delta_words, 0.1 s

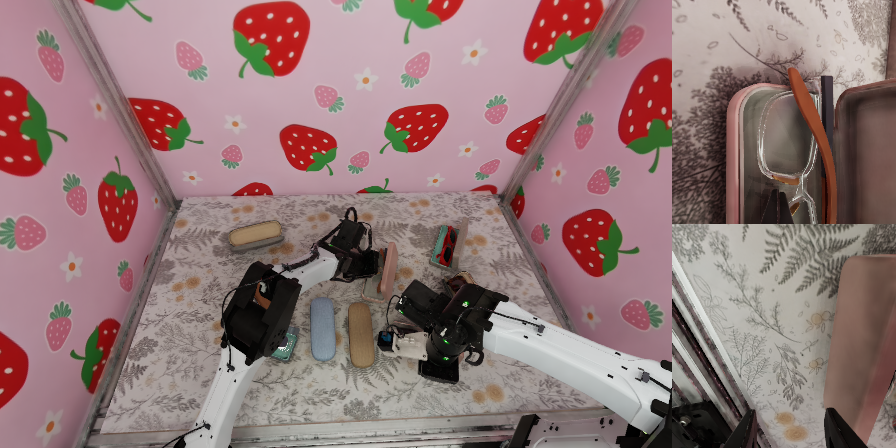R 207 693 211, 1 100 -1, 23 1 97, 41. L 126 788 504, 62 73 29, 79 -58 -21, 0. Camera 805, 1 76 65, 100 -2 0

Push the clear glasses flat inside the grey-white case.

R right 0 close 1 L left 5 near 19 tipnear 2 tipleft 2
